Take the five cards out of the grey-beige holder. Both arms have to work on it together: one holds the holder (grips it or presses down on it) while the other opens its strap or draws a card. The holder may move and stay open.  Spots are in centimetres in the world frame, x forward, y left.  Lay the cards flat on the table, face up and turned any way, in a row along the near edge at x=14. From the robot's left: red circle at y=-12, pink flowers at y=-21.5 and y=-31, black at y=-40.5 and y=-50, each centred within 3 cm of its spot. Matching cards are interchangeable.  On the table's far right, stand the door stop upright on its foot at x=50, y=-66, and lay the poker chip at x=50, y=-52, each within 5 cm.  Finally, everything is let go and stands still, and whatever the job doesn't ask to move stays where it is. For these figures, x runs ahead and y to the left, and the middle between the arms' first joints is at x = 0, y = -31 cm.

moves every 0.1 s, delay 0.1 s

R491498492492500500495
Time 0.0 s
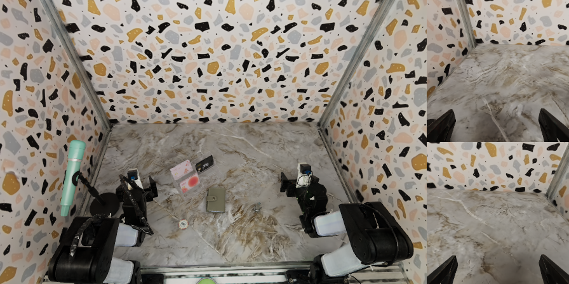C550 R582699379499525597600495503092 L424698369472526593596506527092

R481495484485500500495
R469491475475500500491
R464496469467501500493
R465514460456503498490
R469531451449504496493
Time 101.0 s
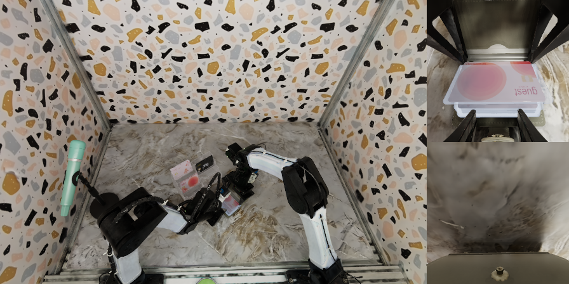C550 R520722363477595478566499425084 L508723352554569549567501425044

R503499501 L500486498505500493500
R506501503 L506487504506500492500
R509502505502501497500 L513489510505500493500
R510502506502501496500 L517491513505500494500
R509502505502500497500 L517493513504500495500
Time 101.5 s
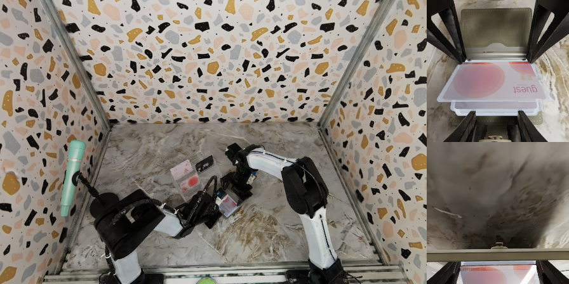C550 R518722362473593476566499425084 L506723351556566551567501426044

R506501503 L516495512503500496500
R503500501 L513498509502501497500
L511500507502500497500
R499499498 L508503506
R497499497 L507505504
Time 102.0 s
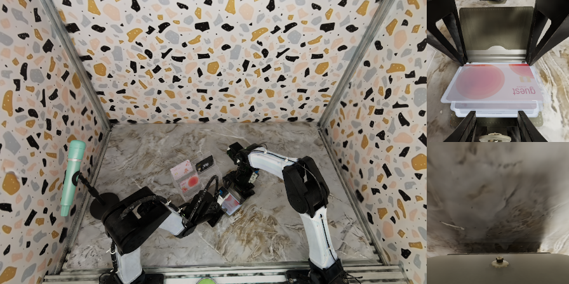C550 R521722364476595478565499424084 L509723353558563552566500425044

R496499496 L505505503
R495499495 L504505502
R494498495498500502500 L503505502
R494498495498500502500 L503505502
R495498495498500502500 L503505501
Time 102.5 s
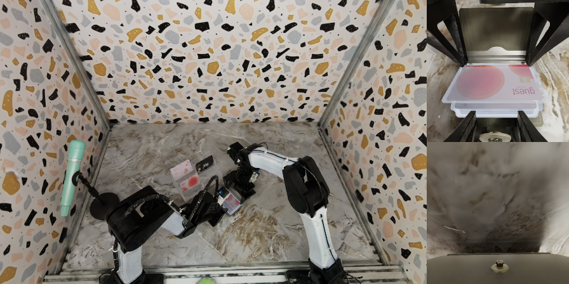C550 R522723364477595479565499424084 L510723353559561553566500425044

R494498495498500502500 L503505501
R494498495498500502500 L503505501
R495498495498500502500 L503505501
R495498495498500502500 L503505502
R494498495498500502500 L503505501
R495498495498500502500 L503505501
R494498495498500502500 L503505502
R494498495498500502500 L503505501
R496498496498500502500 L498503497
R497498497498500502500 L493502493
R497498497498500502500 L491501491498500502500
R498498497498500502500 L489500490497500503500
L491496492496500504500
R502500501 L494492495496500504500
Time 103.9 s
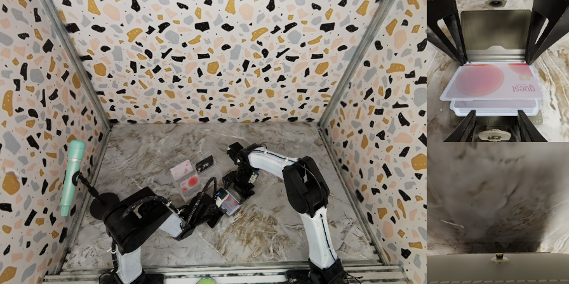C550 R520722363474594477566499425084 L508723352559561553566500425044

R504501503 L499489499497500503500
R507502505501501497500 L503486503
R509502506502501496500 L505486505
R509502506502501496500 L505486505
R508502506502501496500 L505486505
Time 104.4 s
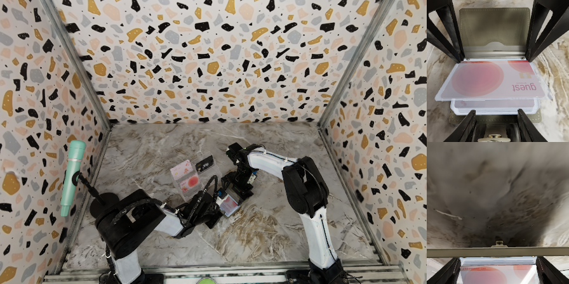C550 R519721362473593475566500425084 L507723350556567550566500425044

R507502505502501497500 L505486505503500498500
R506502504 L505487505503500498500
R504502503 L504489505503500498500
R503502503 L503493503
R502501502 L502497501
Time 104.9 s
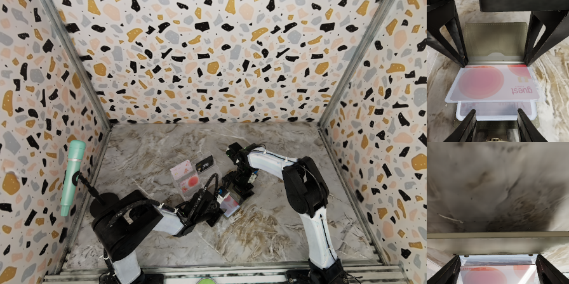C550 R520722362475594476566499425084 L508720351557565550566500425044

R501501501
hold
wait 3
L502500502
L504501504
L507503506
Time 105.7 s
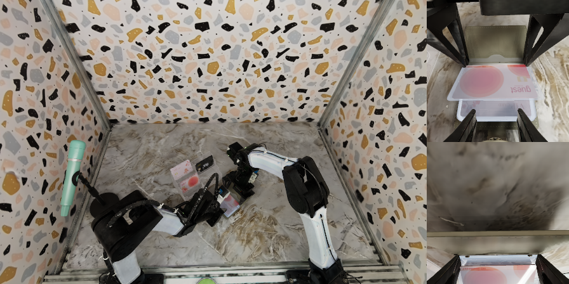C550 R520722363475594477566499425084 L508719351557565551566501425044

L509506508
L506512505
L503516502
L500517500
L498519499
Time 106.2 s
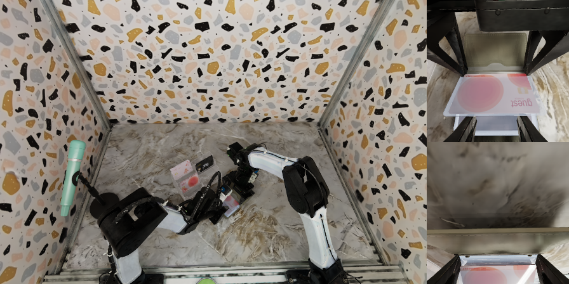C550 R520722363475594477566499425084 L511720354557564551566501425044

L498516499
L496515497
R499499499 L495515495497500502500
R498499498 L494515495497500502500
R498499498 L494515495497500502500
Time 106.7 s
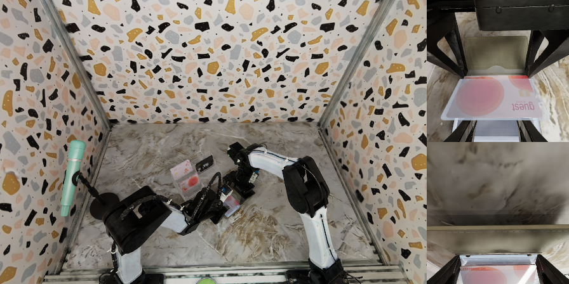C550 R521722363475594477566499425084 L512721355558562552566501425044

R499499499 L494515495497500502500
L494514495497500503500
L494514495496500504500
L493513494496500504500
L493512494496500504500
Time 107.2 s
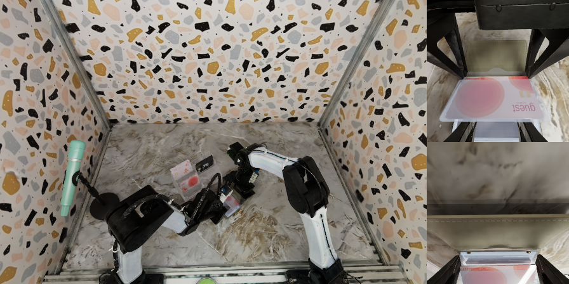C550 R521722363475594477566499425084 L512721355559561553566501425044

L494512494496500504500
L494512493496500504500
L494512494496500504500
L494512494496500504500
L494511494496500504500
L495510495497500503500
L495510495497500503500
L495510495497500503500
L495510495497500503500
L495510495497500503500
L495510495497500503500
L495510495497500503500
L495510495497500503500
L495510495497500503500
L495510495497500503500
R505500504502500497500 L495510495497500503500
R510500508505500494500 L495510495497500503500
R516500514507500491500 L495510496497500503500
R521500520510500488500 L495510496497500503500
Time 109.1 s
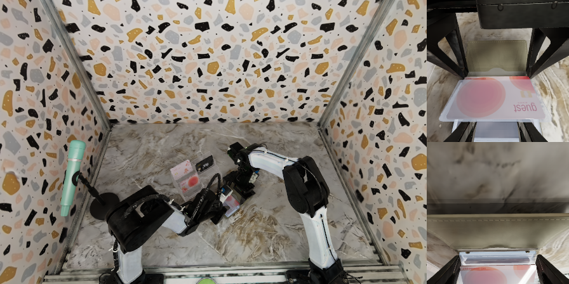C550 R521722363476594477566499425084 L512721355559560553566501425044

R525498524511500488500 L495510495497500503500
R529497526511500488500 L495510495497500503500
R531495528509500490500 L495510495497500503500
R532493529508501491500 L495510495497500503500
R533490530508501491500 L497501496494500507500
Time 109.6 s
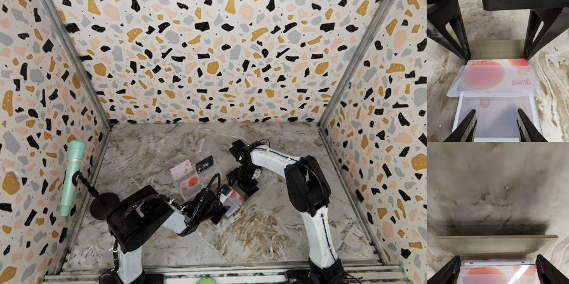C550 R527722369484597484566499425084 L512721355559560554566501425044

R534488530508501490500 L498493497491500510500
R546487517508500491500 L505490504489500512500
R555488501507500493500 L511487511490500512500
R558489472506498494500 L524486521490500512500
R553485458509497496500 L535485530490500512500
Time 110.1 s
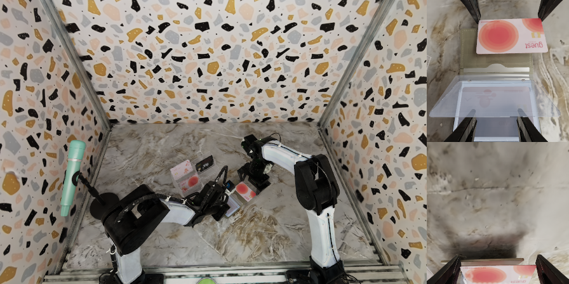C550 R541719371490599486566496425084 L513721356550575544566500425044

R540485450511495497500 L542487535492500510500
R531488448512496498500 L542489535494500507500
R510491448512496498500 L527478522
R493492448511497498500 L517464514504500497500
R467492454510497498500 L502449506506500493500
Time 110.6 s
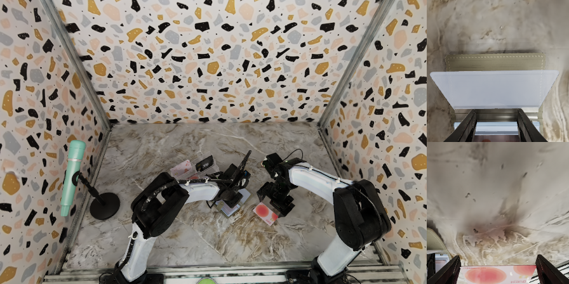C550 R555714344491599490570499429084 L522724364534589530566500425044

R453492459509500498500 L494434504508500492500
R444495469509503498500 L483415505509500490500
R440497476508506497500 L478400513512500487500
R434498491509508498500 L474394522514500485500
R426499503510509499500 L472396523514501486500
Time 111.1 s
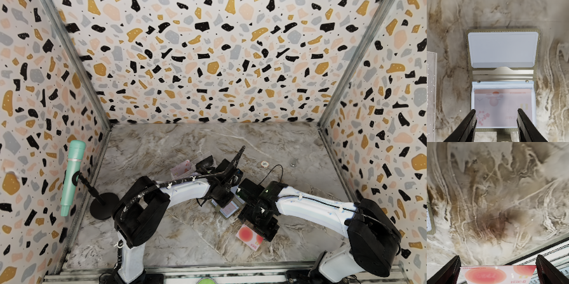C550 R534711323493600495579502438084 L510711359529592526567499426044

R424502509510508499500 L473405521513503487500
R424503510509507499500 L476407522514504487500
R425504510508507500500 L483412523515504487500
R427505509507507499500 L488416522516504487500
R431507506506506498500 L500430520517504487500
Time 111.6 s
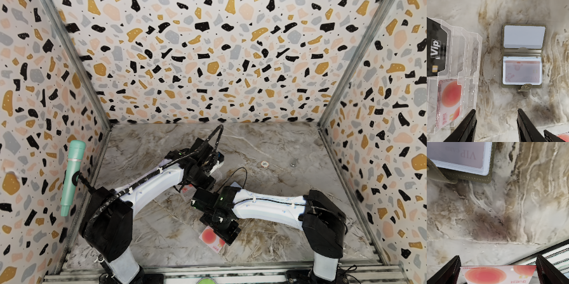C550 R500711322492600500578506438084 L492691361530592524569497428044

R433510505505506497500 L508443519517504488500
R443512504504505496500 L514450519517504488500
R453514504504505495500 L516450522518503487500
R471519504504505495500 L517449525519502487500
R483523504504505494500 L517449526520502486500
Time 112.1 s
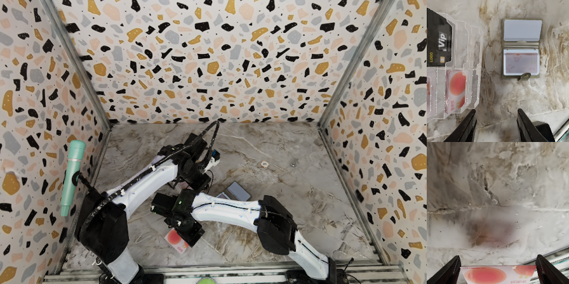C550 R471713322490599501577509437084 L489688359530593521567495426044

R496526505504504494500 L515453525519501487500
R498526506504504496500 L513464521516501490500
R500524507505503497500 L510479517511500493500
R500522507505503498500 L508492514506500496500
R500523507505503498500 L505498509504500498500
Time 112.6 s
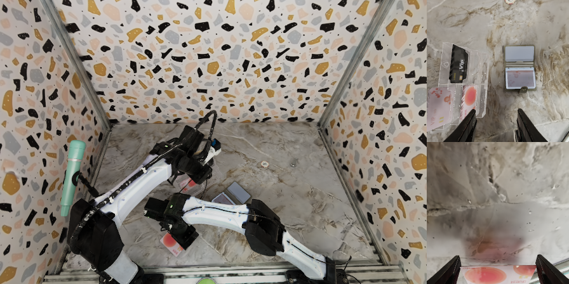C550 R468719321493600501576506435084 L492676364539586533566499425044

R500523507505503498500 L503500506
R500520507505502498500 L502502504
R499517507505502498500 L501503502
R500514507505502498500 L500504500
R500513507505502498500 L499505499
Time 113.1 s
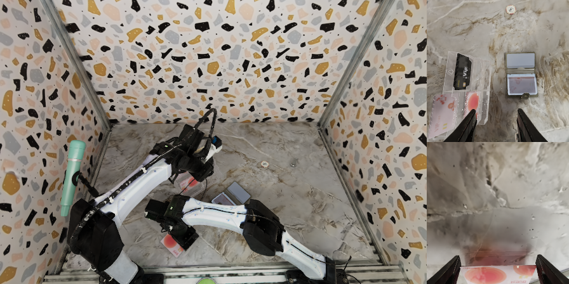C550 R468722321493600501576505435084 L494674366541583537566501425044

R500512507505502499500 L499505499
R500512507505502499500 L499505499
R500511505504502498500 L499505499
R500508503503502499500 L499504499
R499504502 L499503499
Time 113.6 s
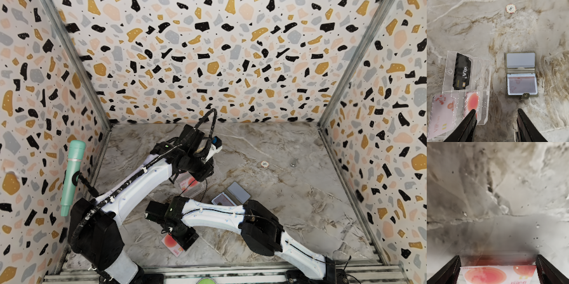C550 R469724323494600503575507434084 L494675366541584536566500425044

R499503502 L499502499
R500503502 L499502499
R501502501 L499502499
R501502501 L499502499
R501502501 L499502499
R501502501 L500502499
R501502501 L500502498
R501502501 L500501499
R501502500 L499501499
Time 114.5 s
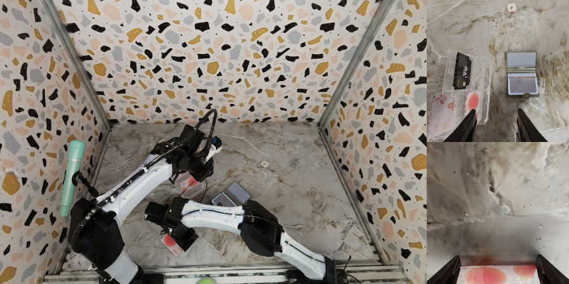C550 R468725323494600505575508434084 L493675366540584536566501425044

R501502500
R501502500
R501502500500500499514
R501502500500500499507
R502502500500500499505
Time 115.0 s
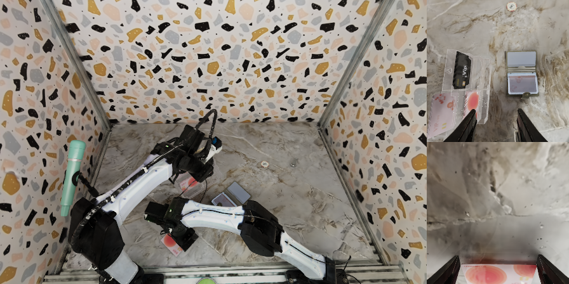C550 R468724323493600506575509434088 L493676366540584536566501425044

R503503499
R503503498
R503503498
R503495498
R503488499
R511478499
R518469499
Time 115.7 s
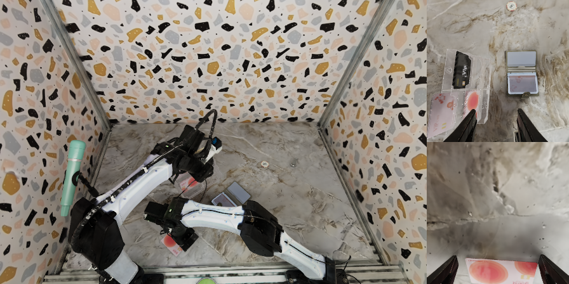C550 R468724323494600506574508434090 L493676366540584536566501425044

R539464498
R558459498
R568455502498501503500
R560452509500502509500
R556458510500502511500
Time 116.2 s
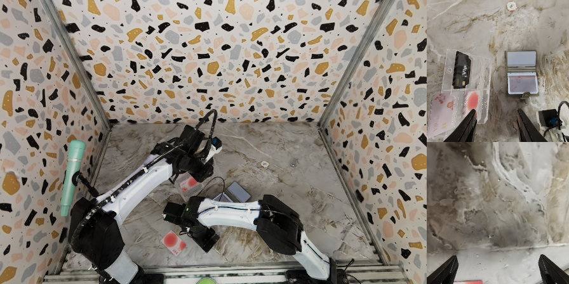C550 R491721322506600503573498432090 L493676366540584536566501425044

R558466507500501510500
R559472506499501508500 L499511487501500498500
R559475506499500508500 L497523475503500496500
R559477510499500508500 L499536464506499493500
R560480513499500508500 L507534466511499489500
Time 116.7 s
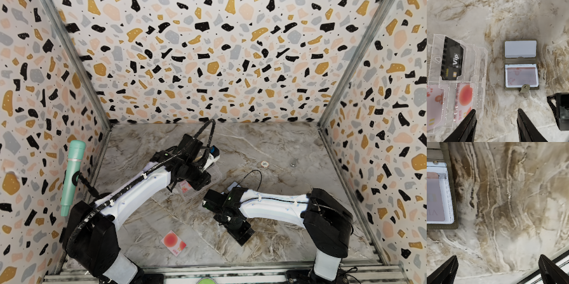C550 R521716326506600502569498427090 L490685359539586533566499424044

R548486528499499508500 L518534477514498486500
R537491540499498507500 L524535488515497485500
R505492554499497507500 L528530499515496485500
R480491561499496506500 L530523505515496484500
R459488562500496507500 L530513513515495485500
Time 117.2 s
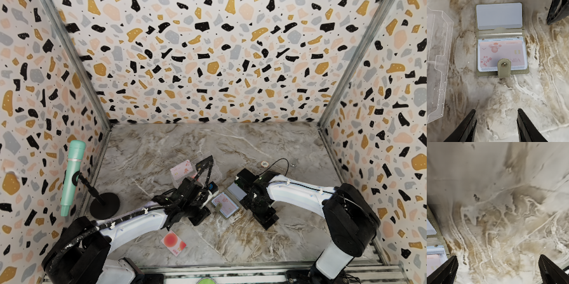C550 R540716341506600499563495423090 L493709342545581536563499423044

R455484555500496507500 L528510514513495486500
R463485538499498506500 L522498515511496489500
R469488526498499504500 L516489515509496490500
R478495511497499504500 L512484515507497492500
R481499504497499504500 L508488511505497494500
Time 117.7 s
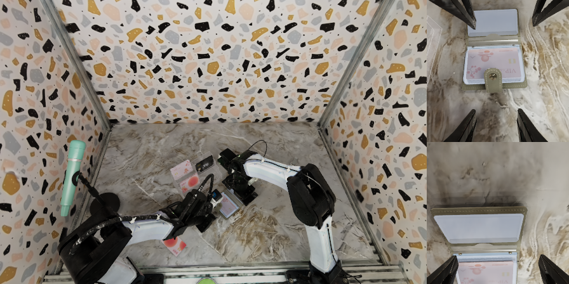C550 R525719362504600501565498424090 L499715343552574544564500423044

R485500499498499504500 L506492507503498496500
R483498500499499505500 L505493506503498497500
R483491501500500506500 L503495505502498498500
R484486503501500507500 L502497503
R486484503502500507500 L502498502
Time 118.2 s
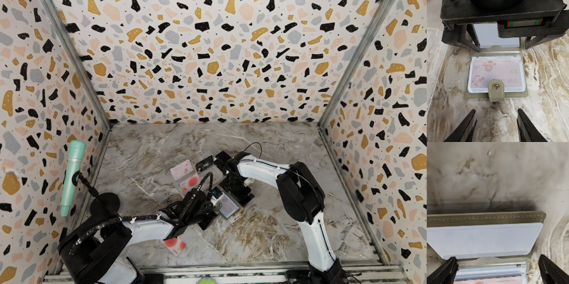C550 R523724362507600497566494425090 L500713345553570547566500425044

R487484502501500507500
R487484501501500507500
R488484501501500506500
R489485501501500506500
R492487500501500504500
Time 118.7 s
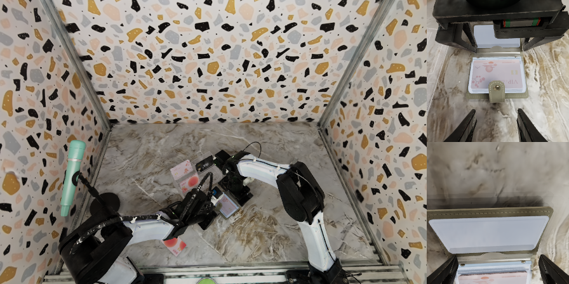C550 R522723363504600498566496425090 L500713345553570548566500425044

R496489500501500503500
R498490500
R500491500
R500494500
R501498500
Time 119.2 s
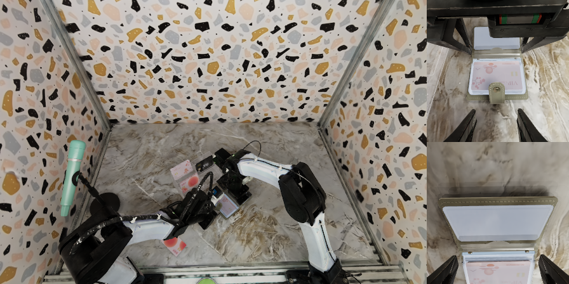C550 R520720363500600499566499425090 L501713345553570548566500425044

R502501499
R502502499
R501502500
R501502500
R501502500
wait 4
R497505497 L501507501
R492508495499499499500 L502513502
R492511495 L503517504
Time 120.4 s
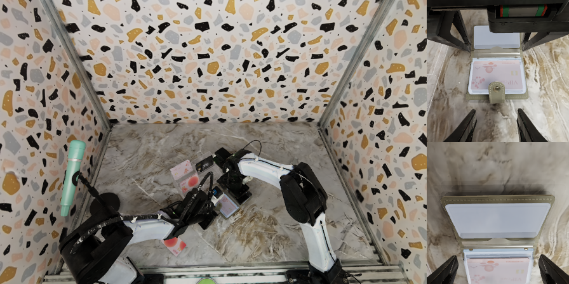C550 R519720362500600499566499425090 L501714345553570547566500425044

R494515496 L503515504
R496516499 L504512504502499498500
R498517499 L503510504502499498500
R499516499 L501507502
R499514498 L499504501
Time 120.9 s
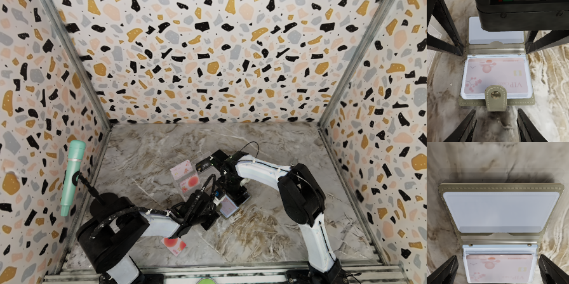C550 R517721361500600499567500426090 L502720347552571547566500425044

R500514498 L498502500
R501514498 L497502499
R501514498 L496503498
R501514498 L496504498
R501512498 L496504498
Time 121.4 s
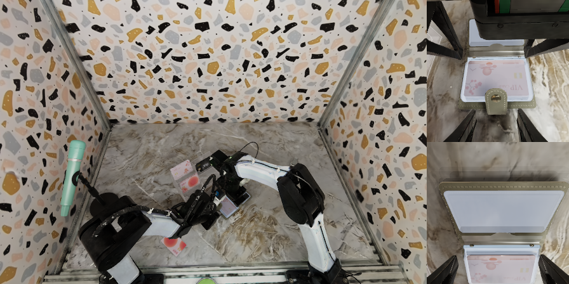C550 R517722361500600499567500425091 L503720347553570548566501425044

R501508498 L498502499
R500502500
R500500500
hold
hold
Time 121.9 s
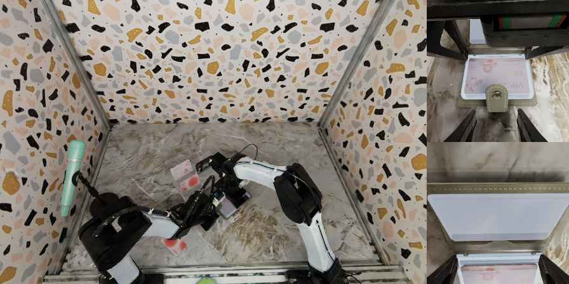C550 R517724361501600498566498425091 L502720347553570548567501426044

hold
R501499500500500500495
R501499500500500500495
R500499500500500500494
hold
hold
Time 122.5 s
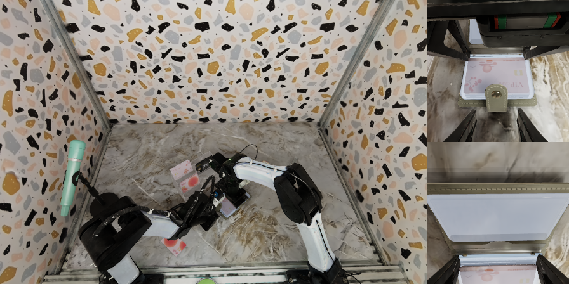C550 R517724361501600498566498425085 L502720347553570548567500426044

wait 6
R502498502496500506500
R503497503491500511500
R504495504487500516500
R506493505484499520500
R504493504484498519495
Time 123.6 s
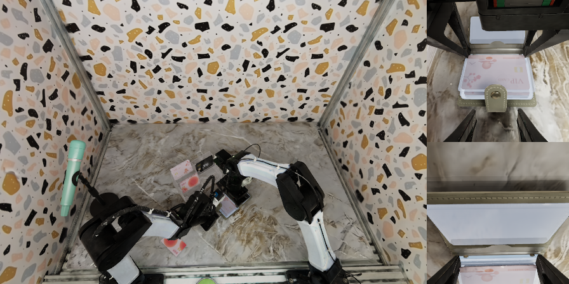C550 R518724362492599490565498424084 L502720347553570548567500426044

R501494502485497518495
R496496498490497513495
R494497495493497509507
R494497495496497506500 L507499506501500498500
R496498496497498504500 L513498512503500497500
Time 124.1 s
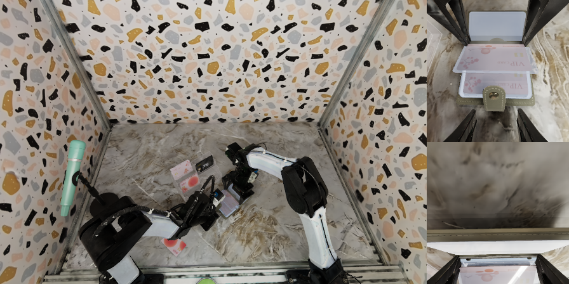C550 R520722364478595479565498424084 L502720347553570548567500426044

R497499497497498503500 L520497518504500495500
R498499498498498503500 L527490524507500492500
R498499499498499502500 L526486523508500492500
L522488518506500493500
L515492513505500495500
